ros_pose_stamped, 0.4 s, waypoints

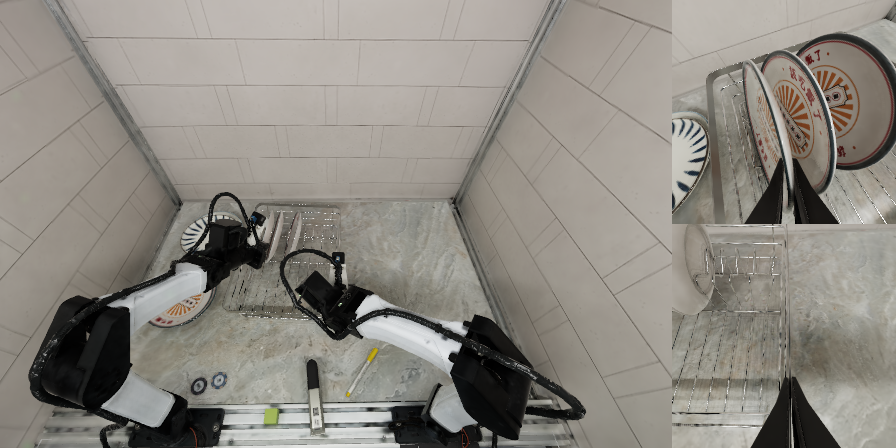R 293 -76 115, 67 -4 -74, -4 -100 1, 2. L 435 147 131, 71 -35 -61, -47 -88 -4, 7. Camera -52 -61 806, 65 -1 -76, -1 -100 1
right_pose: {position: {x: 0.2934, y: -0.0764, z: 0.1152}, orientation: {x: 0.932, y: -0.018, z: 0.361, w: 0.014}}
right_gripper: {position: 0.0021}
left_pose: {position: {x: 0.4355, y: 0.1473, z: 0.1310}, orientation: {x: 0.870, y: -0.224, z: 0.431, w: 0.088}}
left_gripper: {position: 0.0072}

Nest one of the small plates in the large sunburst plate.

right_pose: {position: {x: 0.2934, y: -0.0764, z: 0.1151}, orientation: {x: 0.932, y: -0.019, z: 0.361, w: 0.014}}
right_gripper: {position: 0.0000}
left_pose: {position: {x: 0.4204, y: 0.1454, z: 0.2226}, orientation: {x: 0.849, y: -0.194, z: 0.465, w: 0.160}}
left_gripper: {position: 0.0000}
